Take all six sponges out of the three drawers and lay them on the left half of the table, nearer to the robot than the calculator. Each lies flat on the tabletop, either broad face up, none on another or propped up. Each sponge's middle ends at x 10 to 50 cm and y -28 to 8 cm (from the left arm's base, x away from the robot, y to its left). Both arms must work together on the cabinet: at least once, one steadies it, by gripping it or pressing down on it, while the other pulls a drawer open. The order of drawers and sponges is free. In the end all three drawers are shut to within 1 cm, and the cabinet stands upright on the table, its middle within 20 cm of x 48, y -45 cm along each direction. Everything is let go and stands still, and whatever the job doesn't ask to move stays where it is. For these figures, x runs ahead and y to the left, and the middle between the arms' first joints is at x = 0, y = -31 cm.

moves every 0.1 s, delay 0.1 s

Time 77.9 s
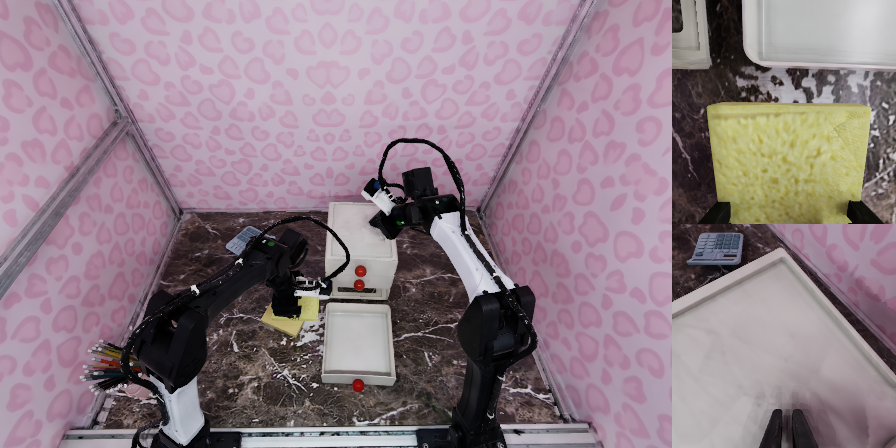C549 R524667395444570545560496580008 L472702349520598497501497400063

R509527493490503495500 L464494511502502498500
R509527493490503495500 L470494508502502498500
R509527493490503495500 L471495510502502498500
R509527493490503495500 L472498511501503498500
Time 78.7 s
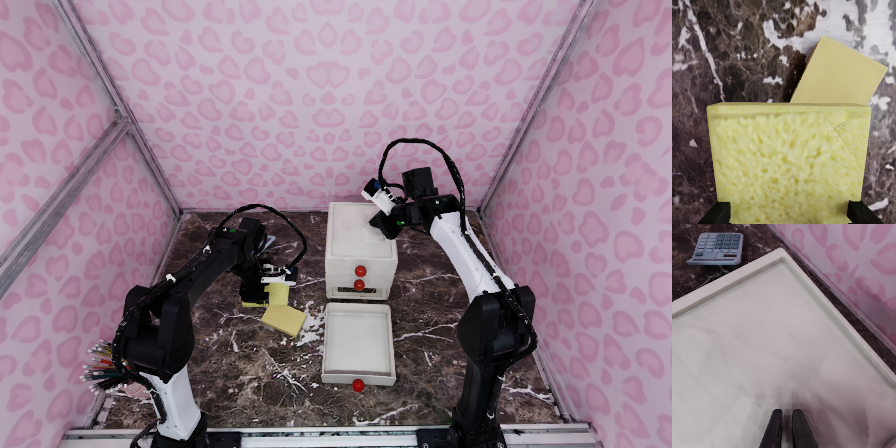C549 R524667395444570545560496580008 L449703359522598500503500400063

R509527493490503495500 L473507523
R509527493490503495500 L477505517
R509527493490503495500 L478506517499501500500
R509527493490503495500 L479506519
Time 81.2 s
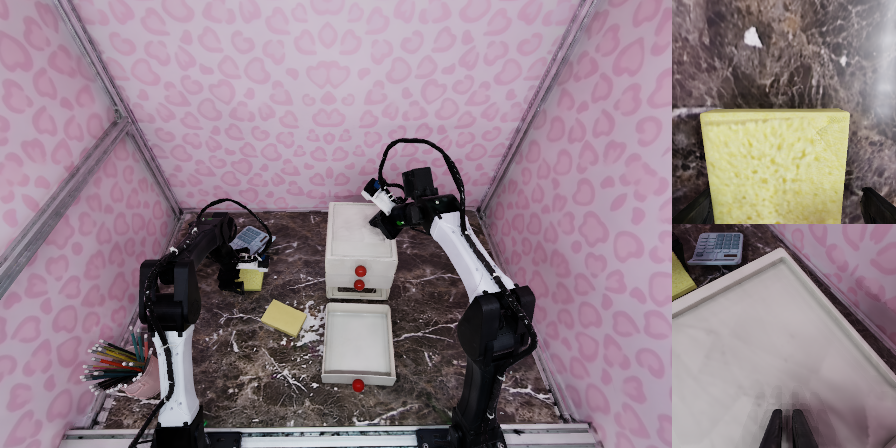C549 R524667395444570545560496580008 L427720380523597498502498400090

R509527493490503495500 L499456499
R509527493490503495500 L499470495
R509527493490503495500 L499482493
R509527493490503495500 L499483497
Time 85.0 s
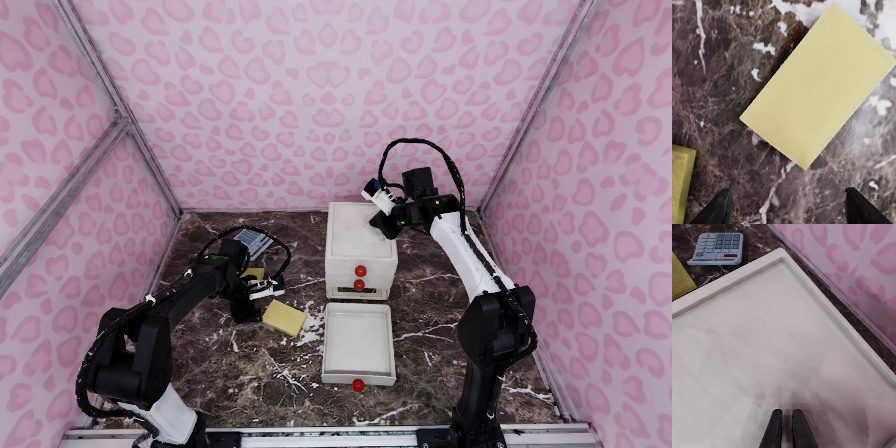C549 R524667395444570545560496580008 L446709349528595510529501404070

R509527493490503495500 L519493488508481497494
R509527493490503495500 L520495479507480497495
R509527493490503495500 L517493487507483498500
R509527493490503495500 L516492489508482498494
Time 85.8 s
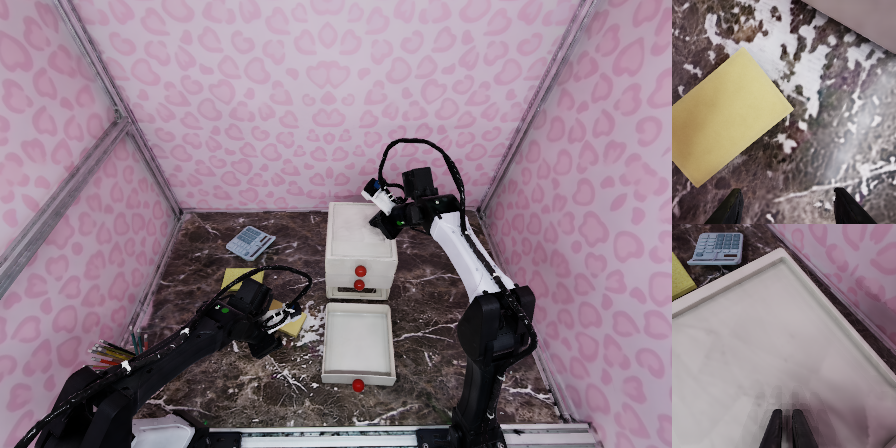C549 R524667395444570545560496580008 L461708329530593522549505413056

R509527493490503495500 L517493489508478497492
R509527493490503495500 L521493481509477496500
R509527493490503495500 L516492488508479496500
R509527493490503495500 L515491491509477495494
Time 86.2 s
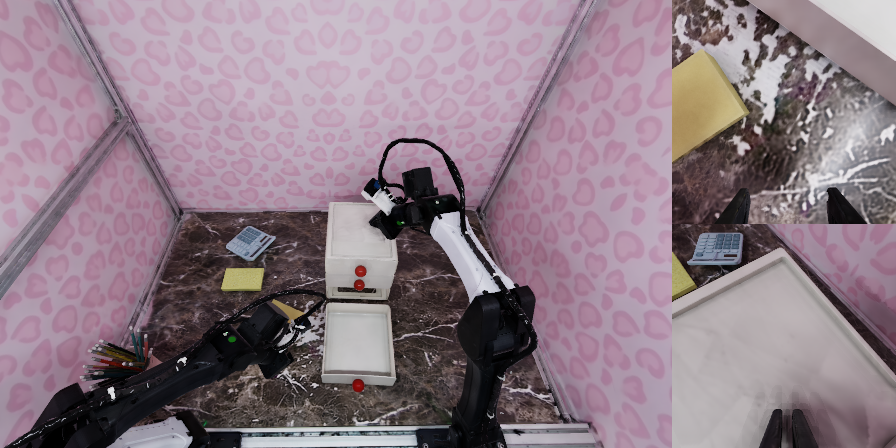C549 R524667395444570545560496580008 L468708319529592528558507419048

R509527493490503495500 L516492491509476495494
R509527493490503495500 L521492482509476495495
R509527493490503495500 L516492490509478495500
R509527493490503495500 L515491492509475494494
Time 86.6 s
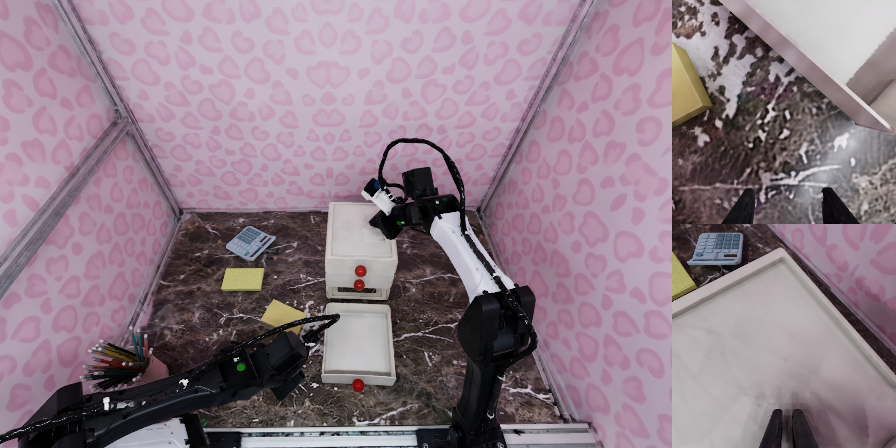C549 R524667395444570545560496580008 L476708308527590535567508427041

R509527493490503495500 L517493490509473494492
R509527493490503495500 L523494483509473494495
R509527493490503495500 L518490493509477494500
R509527493490503495500 L522488499511473491494
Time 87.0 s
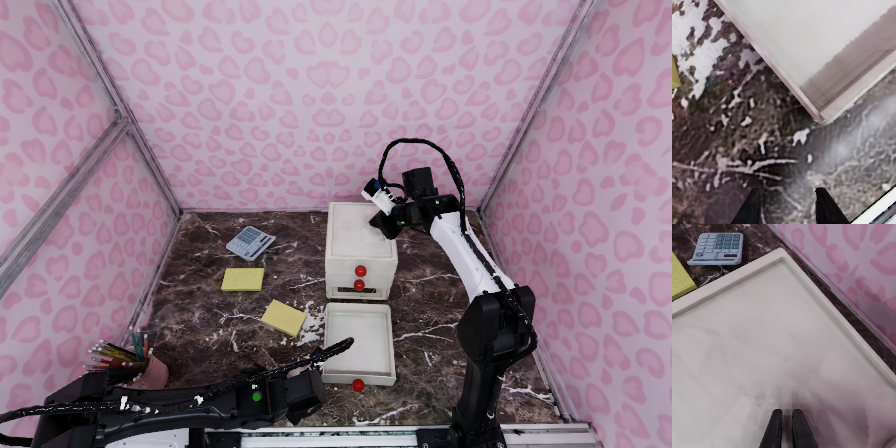C549 R524667395444570545560496580008 L482710299522589541577510437034

R509527493490503495500 L527490499512469490494
R509527493490503495500 L524491499511475492500
R509527493490503495500 L525494503512473490494
R509527493490503495500 L523494509513470489494
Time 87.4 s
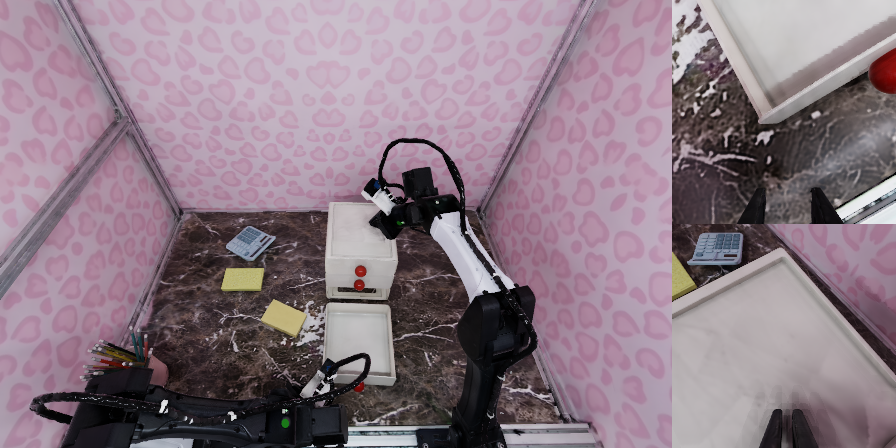C549 R524667395444570545560496580008 L489710295516586549588509454026

R509527493490503495500 L529498512514467489493
R509527493490503495500 L531500511515467489495
R509527493490503495500 L526501523516470489494
R509527493490503495500 L520503532518474490500
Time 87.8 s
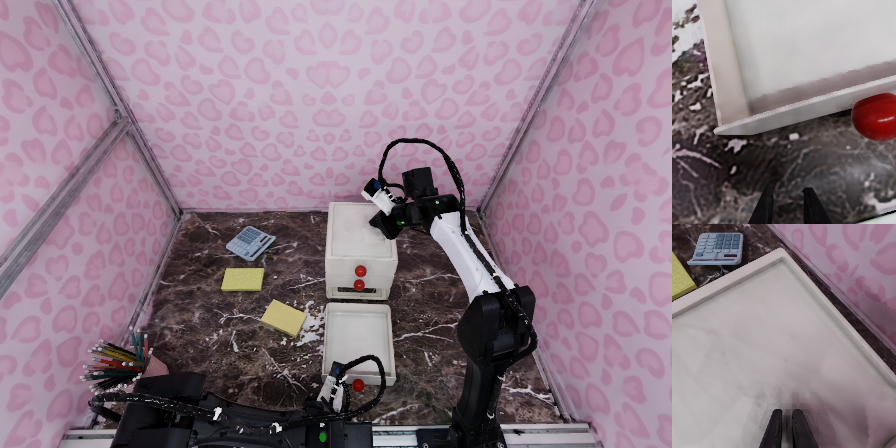C549 R524667395444570545560496580008 L498714295508582557597507477018

R509527493490503495500 L511499544519482492500
R509527493490503495500 L508494553521488493500
R509527493490503495500 L508489558521493494500
R509527493490503495500 L506490545519497496500
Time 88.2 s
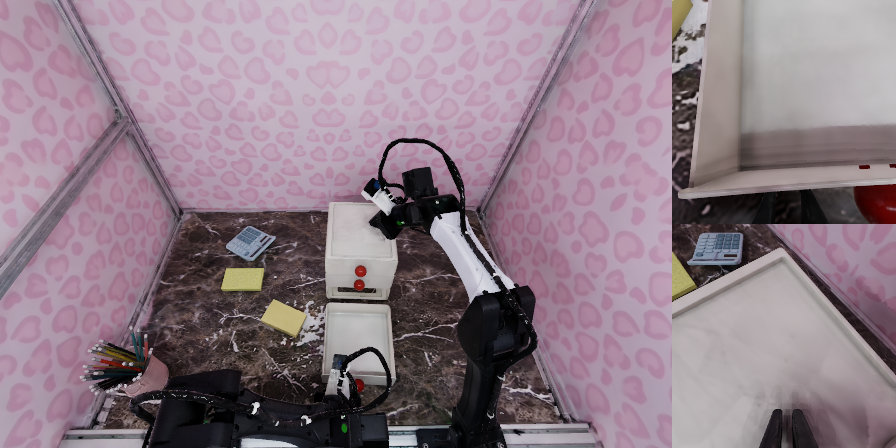C549 R524667395444570545560496580008 L501716305502575566600502495016

R509527493490503495500 L505492545519499499500
R509527493490503495500 L505492548520500500500
R509527493490503495500 L504491556521499500500
R509527493490503495500 L503491547519499500500
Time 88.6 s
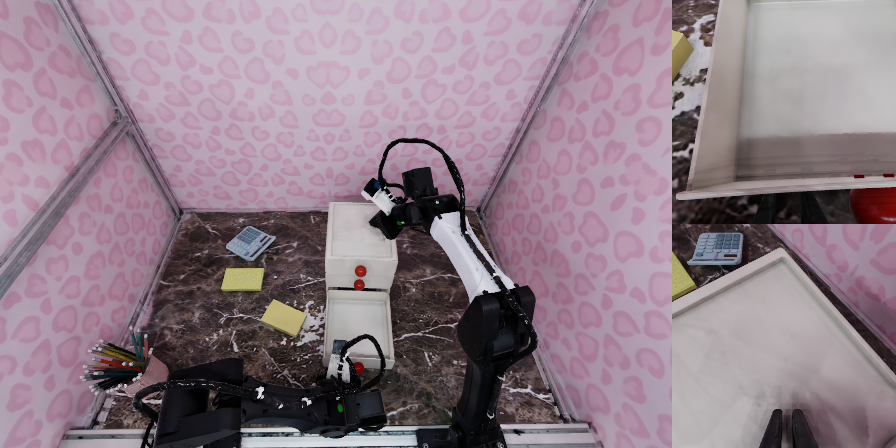C549 R524667395444570545560496580008 L501716316503568573600501495016

R509527493490503495500 L504489546519499500500
R509527493490503495500 L505489547520499500500
R509527493490503495500 L505489549520498500500
R509527493490503495500 L503489554520497499500
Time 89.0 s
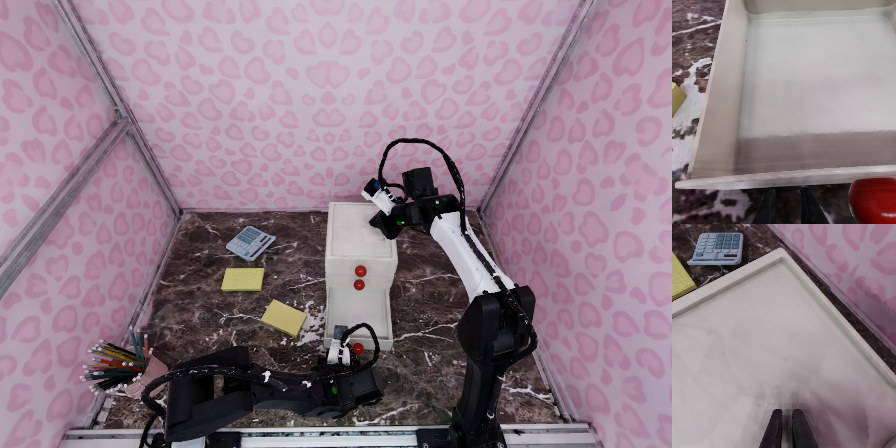C549 R524667395444570545560496580008 L502717330504559581600501494016

R509527493490503495500 L504488554521498499500
R509527493490503495500 L503487548519498499500
R509527493490503495500 L503487548517497499500
R509527493490503495500 L504485550515497499500
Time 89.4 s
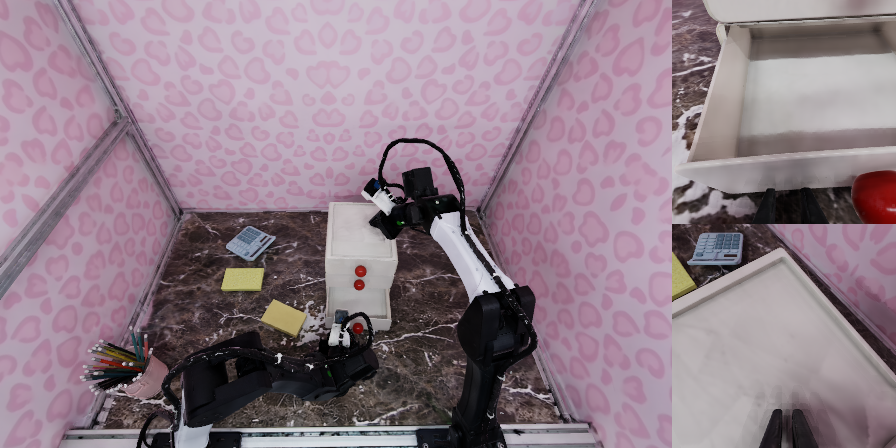C549 R524667395444570545560496580008 L502717344505549587600503493016

R509527493490503495500 L504485554514496498500
R509527493490503495500 L505485542511497497500
R509527493490503495500 L507484537509498496500
R509527493490503495500 L508485533507498496500
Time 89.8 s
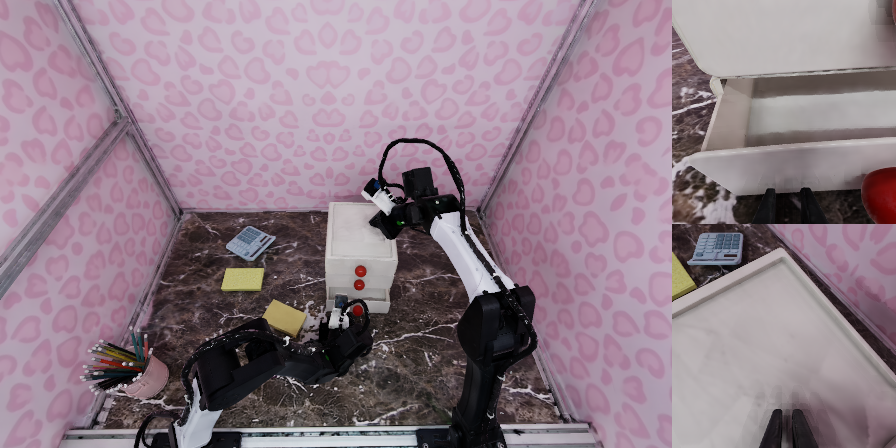C549 R524667395444570545560496580008 L501717355503544590600505495016

R509527493490503495500 L509487533506498496500
R509527493490503495500 L506489533506497497500
R509527493490503495500 L504490524505498497500
R509527493490503495500 L504491516505498497500
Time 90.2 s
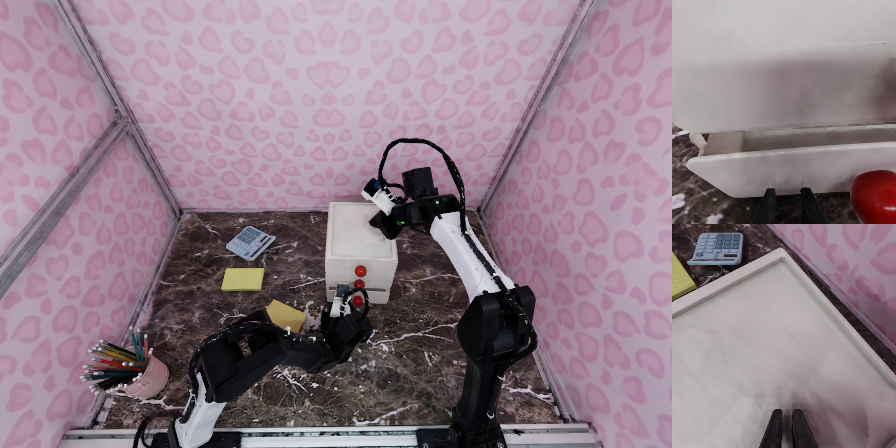C549 R524667395444570545560496580008 L503716362503543590600504494016

R509527493490503495500 L504486496505498497529
R509527493490503495500 L505482481505497497529
R509527493490503495500 L502479475505496497516
R509527493490503495500 L510464476505495496510
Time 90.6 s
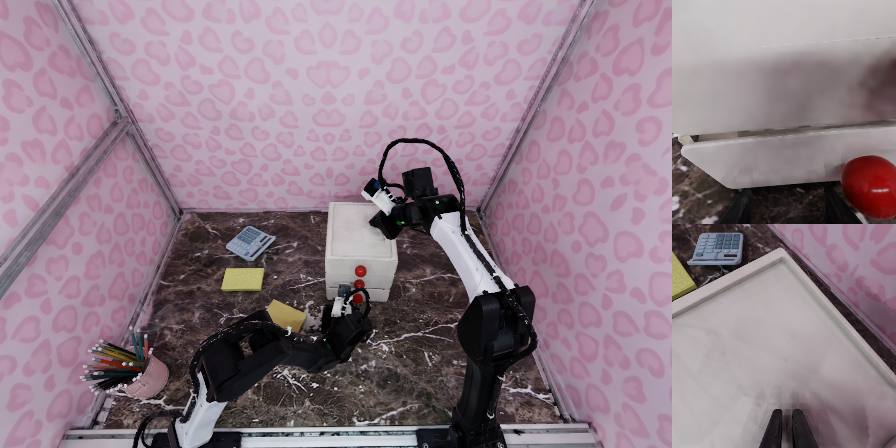C549 R524667395444570545560496580008 L505717358506544590599506491044

R509527493490503495500 L516449485506494495509
R509527493490503495500 L522440496506492495509
R509527493490503495500 L527436502506492495500
R509527493490503495500 L515451509506492497500
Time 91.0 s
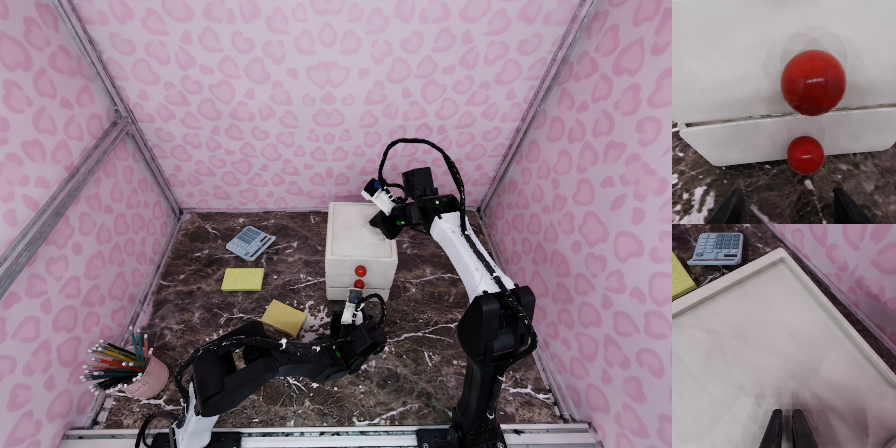C549 R524667395444570545560496580008 L514704354508542590599503490057

R509527493490503495500 L502470512505493499500
R509527493490503495500 L492484514504493501500
R509527493490503495500 L493486515504494500500
R509527493490503495500 L496483517505494498500
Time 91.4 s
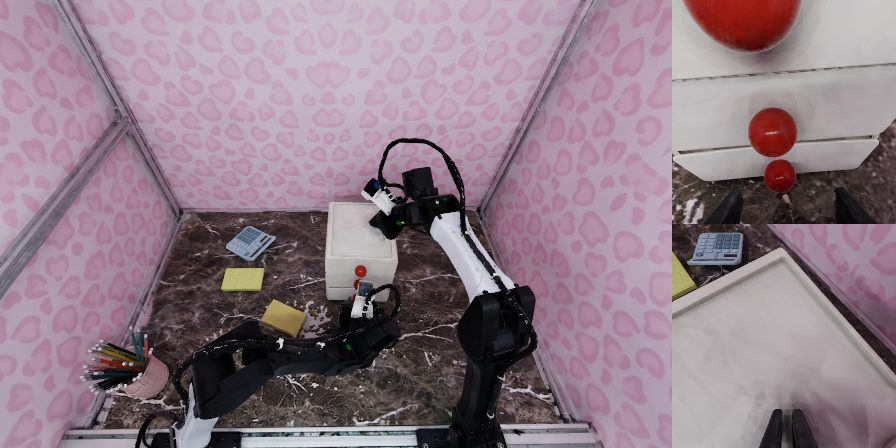C549 R524667395444570545560496580008 L516700354507542590600503491057

R509527493490503495500 L499483518505494497500
R509527493490503495500 L501485517505495498500
R509527493490503495500 L501488515504496498500
R509527493490503495500 L500492511504496499500
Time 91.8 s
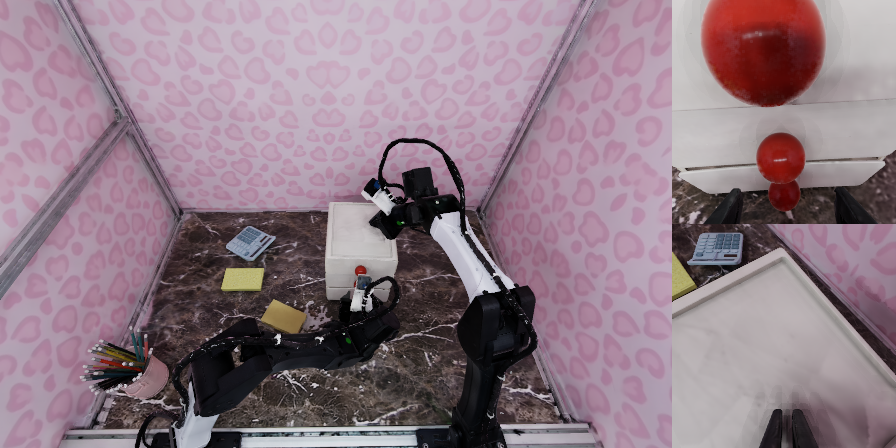C549 R524667395444570545560496580008 L516697358505541591600502493057

R509527493490503495500 L499495508503497499500
R509527493490503495500 L500495507503497499500
R509527493490503495500 L500496507503497499500
R509527493490503495500 L500495507504496499500
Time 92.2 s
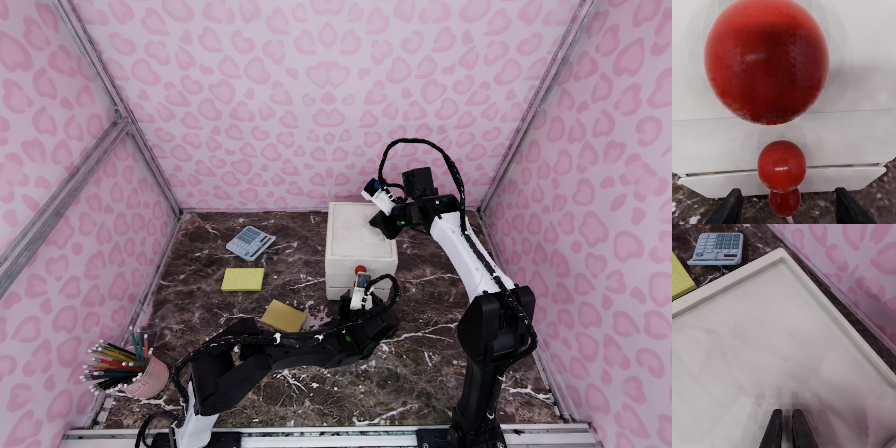C549 R524667395444570545560496580008 L516697358505541591600502493057

R509527493490503495500 L500495507504497499500
R509527493490503495500 L499494506504497499500
R509527493490503495500 L498494504503497499500
R509527493490503495500 L499495503502498499500
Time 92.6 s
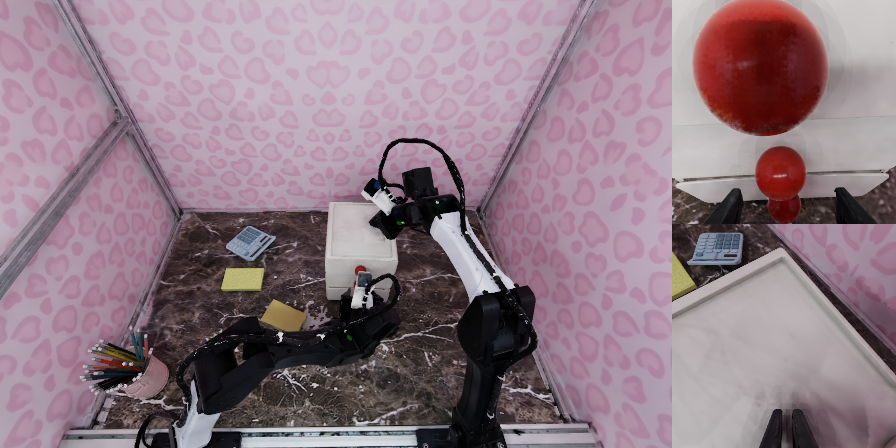C549 R524667395444570545560496580008 L516697360504539592600502495057

R509527493490503495500 L500497501
R509527493490503495500
R509527493490503495500
R509527493490503495500
